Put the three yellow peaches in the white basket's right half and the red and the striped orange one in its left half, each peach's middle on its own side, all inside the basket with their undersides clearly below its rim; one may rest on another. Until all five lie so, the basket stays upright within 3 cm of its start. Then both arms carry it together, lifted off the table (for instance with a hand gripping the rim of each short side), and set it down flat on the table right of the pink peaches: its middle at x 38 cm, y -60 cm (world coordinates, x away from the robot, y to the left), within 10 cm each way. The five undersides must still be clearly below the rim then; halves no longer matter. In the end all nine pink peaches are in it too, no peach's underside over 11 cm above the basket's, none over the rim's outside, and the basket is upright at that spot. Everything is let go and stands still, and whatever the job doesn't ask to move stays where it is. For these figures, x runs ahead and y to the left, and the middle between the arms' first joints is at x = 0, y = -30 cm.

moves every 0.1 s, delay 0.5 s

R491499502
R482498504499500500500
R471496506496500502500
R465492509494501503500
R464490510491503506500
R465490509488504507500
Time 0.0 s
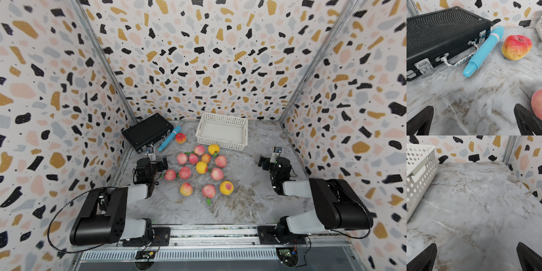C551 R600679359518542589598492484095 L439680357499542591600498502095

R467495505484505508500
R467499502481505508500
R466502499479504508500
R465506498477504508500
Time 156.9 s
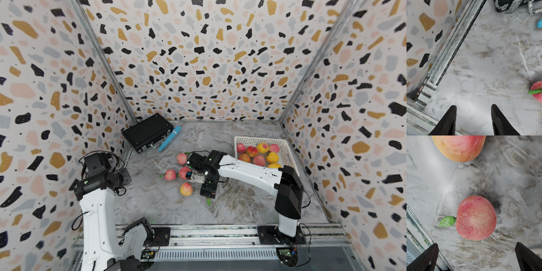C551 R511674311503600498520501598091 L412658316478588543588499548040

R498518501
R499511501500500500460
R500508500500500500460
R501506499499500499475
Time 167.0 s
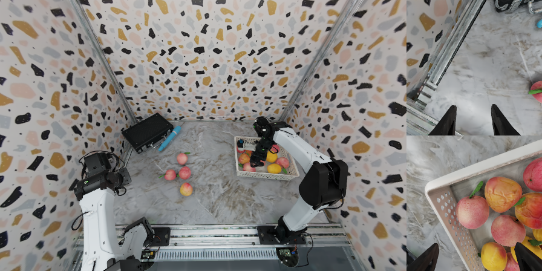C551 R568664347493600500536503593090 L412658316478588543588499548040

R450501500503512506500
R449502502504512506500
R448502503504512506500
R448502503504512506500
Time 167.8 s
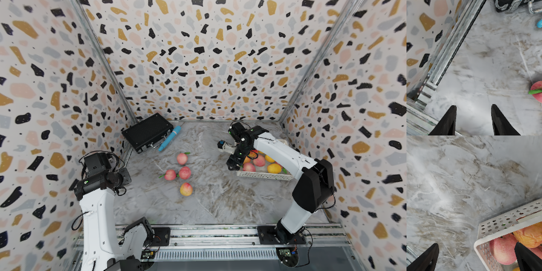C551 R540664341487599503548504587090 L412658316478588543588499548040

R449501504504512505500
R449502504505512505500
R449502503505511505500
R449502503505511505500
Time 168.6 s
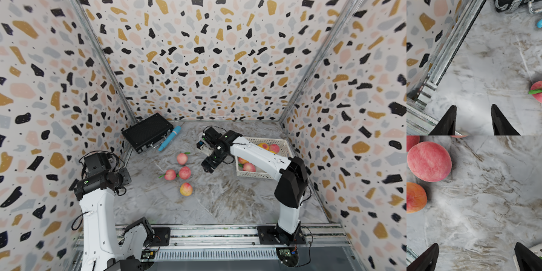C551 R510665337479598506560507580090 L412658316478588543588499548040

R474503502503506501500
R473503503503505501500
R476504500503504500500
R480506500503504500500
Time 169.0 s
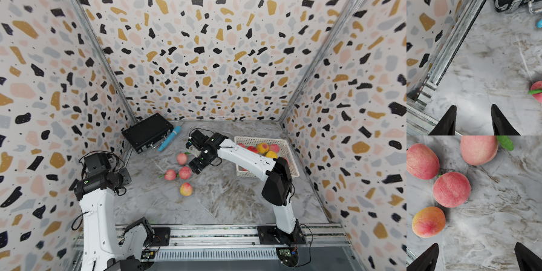C551 R495666336476597509564509576090 L412658316478588543588499548040

R484507501503504500500
R485507502503504500500
R485506502503503500500
R484506502503503500500
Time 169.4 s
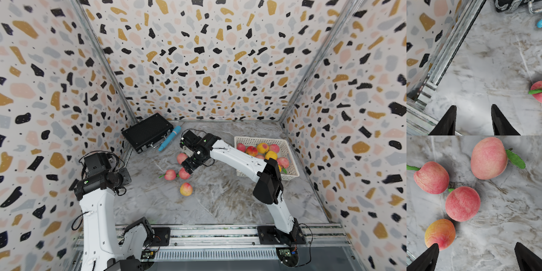C551 R488666336475596511566509574090 L412658316478588543588499548040

R485506502503502500500
R485506502503502500500
R488506501503502500500
R491504502503502500500
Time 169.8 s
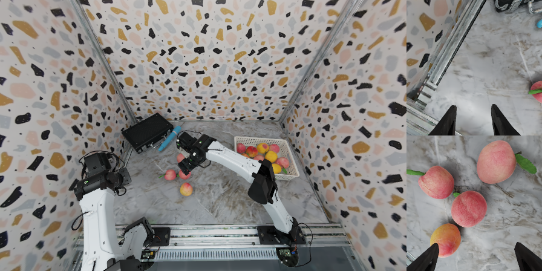C551 R485667336475596511567509573090 L412658316478588543588499548040

R493504502503502500500
R493503502503502500500
R492503503504502501500
R492504503504502501500
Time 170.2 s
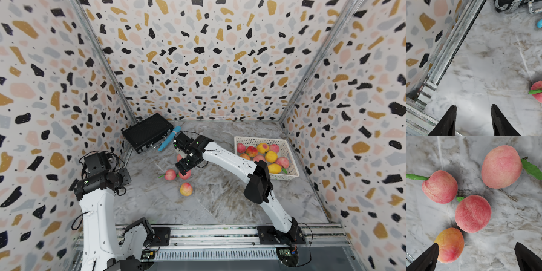C551 R481668336475596511567509573090 L412658316478588543588499548040

R492504503504502501500
R492504503504502501500
R492504503503502501500
R492504503503502501500
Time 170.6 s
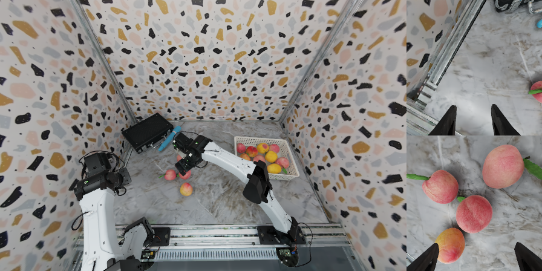C551 R481668335476596510567509573090 L412658316478588543588499548040

R493504502503502501500
R493504502503502501500
R494504502503502500500
R495504502
R495504502
R495504502
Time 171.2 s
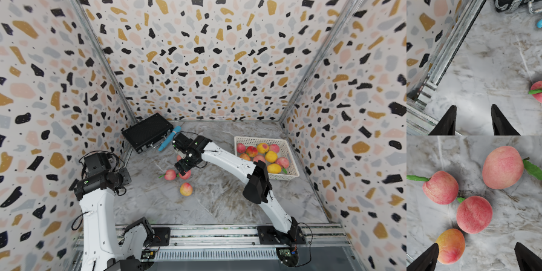C551 R481668336475596511568509573090 L412658316478588543588499548040

R495504502
R495504502
R495503502
R495502502
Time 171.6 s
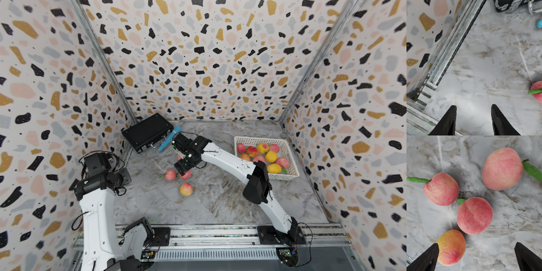C551 R480668336475596512568508573090 L412658316478588543588499548040

R496501502
R496500503
R496500502
R496501502
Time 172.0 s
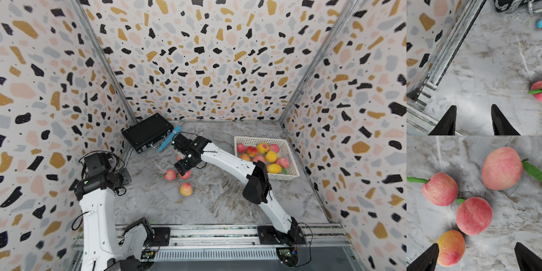C551 R480668336476596512569508572090 L412658316478588543588499548040

R496501502
R496501502
R495509502
R494517502
R493530502
R492535502
R490536504
R488537505502500503500
R488534506502500503500
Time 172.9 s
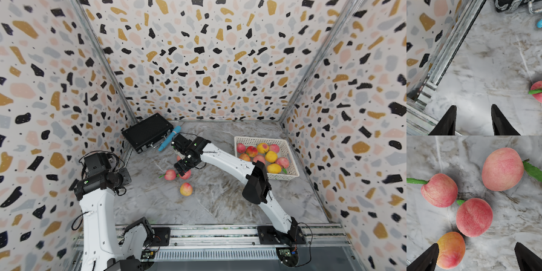C551 R480670336476596513569507572090 L412658316478588543588499548040

R489531505502500503500
R491522504
R492516503
R493509502501500502460
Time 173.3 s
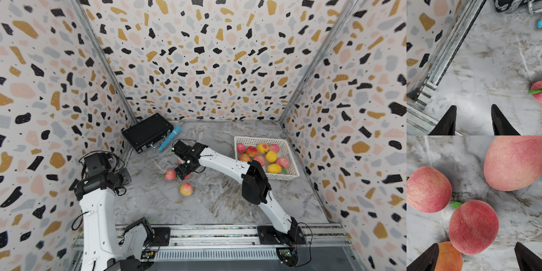C551 R479681335478597512569507572090 L412658316478588543588499548040

R495507501501500501460
R498507499500500500476
R498506499500500500480
R498506499500500500480
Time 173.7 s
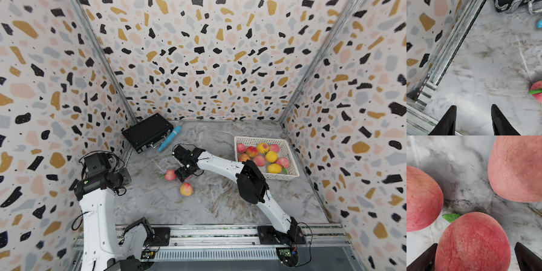C551 R478689336476596513569507572090 L412658316478588543588499548040

R498506499500500500480
R501489498
R505471496
R514455496
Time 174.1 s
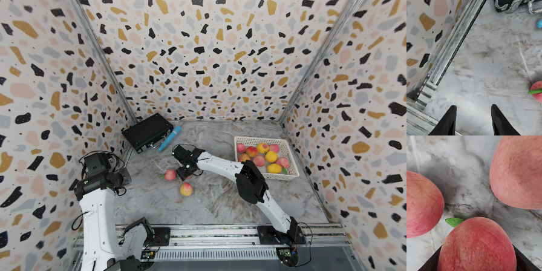C551 R477690337475596514569507572068 L412658316478588543588499548040

R522440497
R529434499502502502490
R533433501503502504490
R540444505502503503490
R546459507501503501490
R547469507500503500490
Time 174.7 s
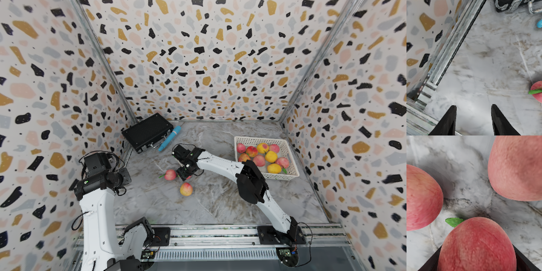C551 R479688336478597512569507572068 L412658316478588543588499548040

R547472505
R546471505501501501490
R546470506502501502490
R546473507502501503490
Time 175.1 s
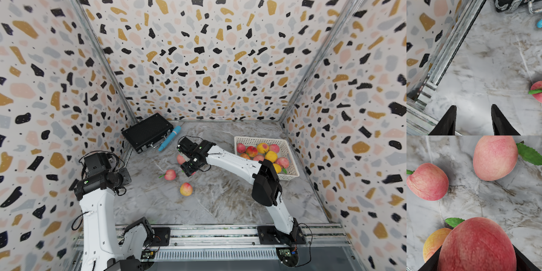C551 R487671335476596514571507570068 L412658316478588543588499548040

R546476507501501503490
R545480508501501503490
R544481508501501503490
R544483507501500503490
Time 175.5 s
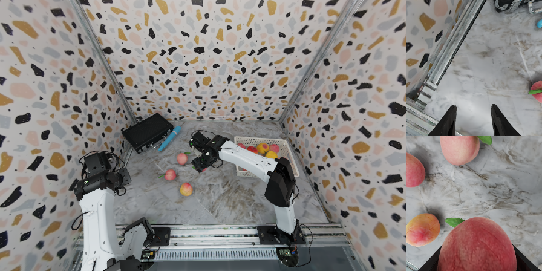C551 R500667338479597515574506567068 L412658316478588543588499548040

R544484507502500503490
R544486507502500503490
R543488508502500503490
R541490510502500504490
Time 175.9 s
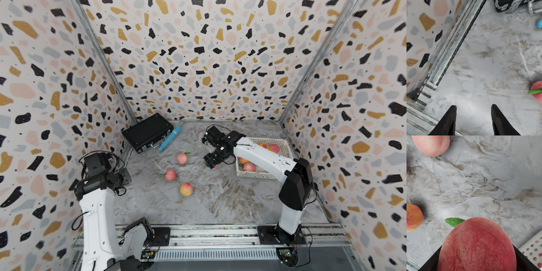C551 R516663342480597516578506563068 L412658316478588543588499548040

R541492510503499504490
R540494511503499504490
R539494511503499504490
R537496513504499504490
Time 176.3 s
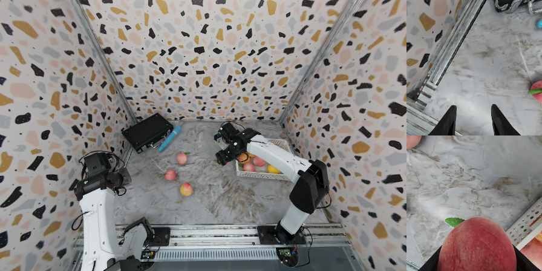C551 R531662345481597516580506559068 L412658316478588543588499548040

R537498512504499503490
R536500513504498503490
R536501514504498503490
R534505515504497504490
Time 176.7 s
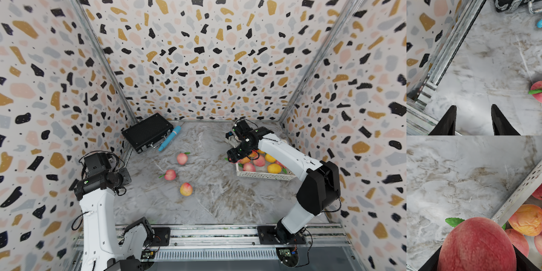C551 R545663349482597516583506555068 L412658316478588543588499548040

R533510515504497503490
R528515515503496503490
R522518514502496503490
R516517512501496503490
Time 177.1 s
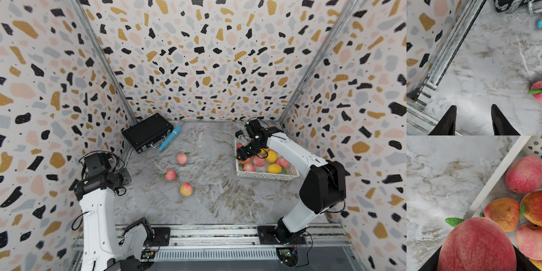C551 R558666354483597516585506552068 L412658316478588543588499548040

R511516509501496503490
R507513507502496503490
R505512505502496503490
R504510504501497503490
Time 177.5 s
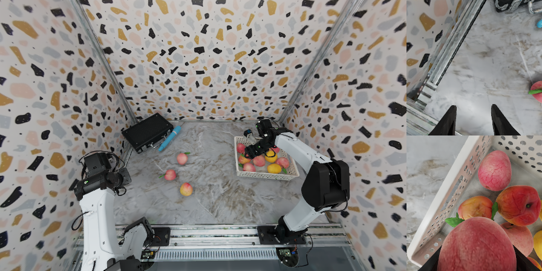C551 R570670359482597519586506551068 L412658316478588543588499548040

R503510503501498503490
R501511501500498503490
R500511499500498502490
R499510498499498502514
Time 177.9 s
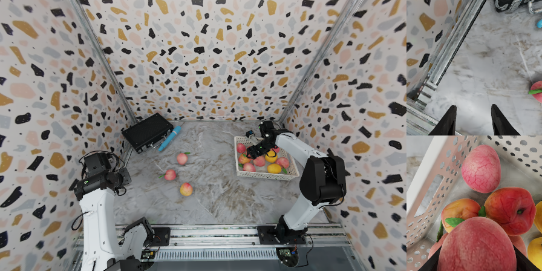C551 R574675362482597519585506552068 L412658316478588543588499548040

R499510496498498502513
R499510495497498502511
R499506496498498502500
R499501497499498502500
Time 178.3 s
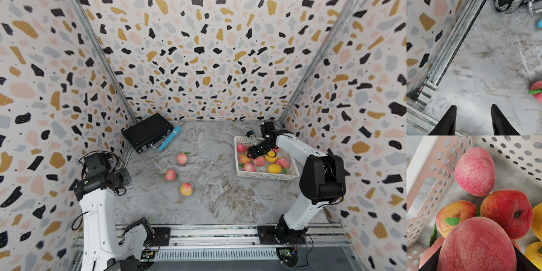C551 R576676364481596521585505553068 L412658316478588543588499548040

R499501497500498502500
R499498497500498502500
R499494497499498502500
R499494497499498502500
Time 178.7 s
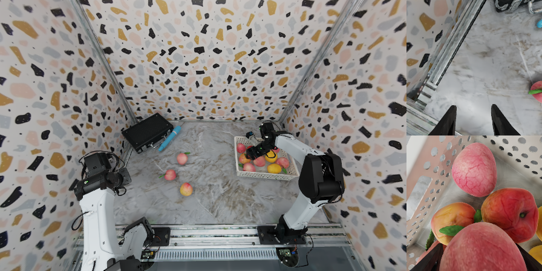C551 R576679364481596520585505553080 L412658316478588543588499548040

R499494497500498502500
R499494499500498503500
R499494500501498503500
R499494500501498503500
R499494500501498502500
R499494500
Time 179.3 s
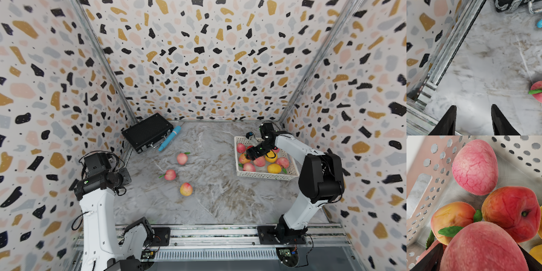C551 R576679363482596519585506553080 L412658316478588543588499548040

R499494500
R499494500
R499494500
R499494500
R499494500
R500494500
R500495501
R501496501
R501496501
R501496501
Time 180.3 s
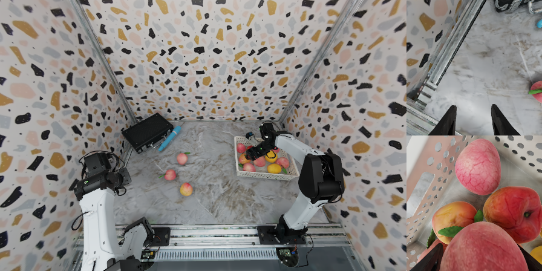C551 R575679363480596518584507554080 L412658316478588543588499548040

R501496501
R501496501
R500496501
R500496501
